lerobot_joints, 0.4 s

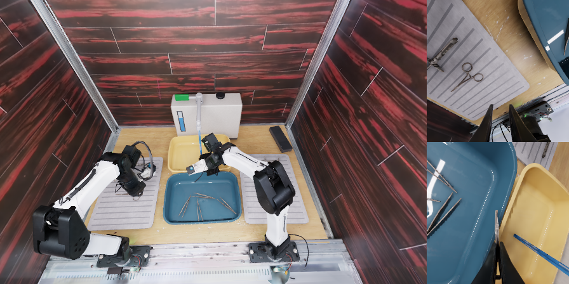R joints 34 109 83 -39 -17 -79, 348 -12 106, 17 46 -87, 86 35 36, 7. L joints -10 81 63 -73 1 30, 225 265 129, -2 -1 -100, -64 -77 2, 24. Camera -125 -57 894, 63 -1 -77, -3 -100 0
{"right_j1.pos": 33.5, "right_j2.pos": 109.4, "right_j3.pos": 83.0, "right_j4.pos": -38.6, "right_j5.pos": -16.6, "right_j6.pos": -78.9, "right_grip.pos": 7, "left_j1.pos": -10.3, "left_j2.pos": 80.8, "left_j3.pos": 63.2, "left_j4.pos": -73.0, "left_j5.pos": 0.9, "left_j6.pos": 30.1, "left_grip.pos": 25}

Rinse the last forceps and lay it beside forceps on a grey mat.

{"right_j1.pos": 29.5, "right_j2.pos": 105.8, "right_j3.pos": 79.5, "right_j4.pos": -25.2, "right_j5.pos": -9.1, "right_j6.pos": -70.0, "right_grip.pos": 0, "left_j1.pos": -17.9, "left_j2.pos": 78.2, "left_j3.pos": 61.4, "left_j4.pos": -73.6, "left_j5.pos": 0.1, "left_j6.pos": 6.2, "left_grip.pos": 25}
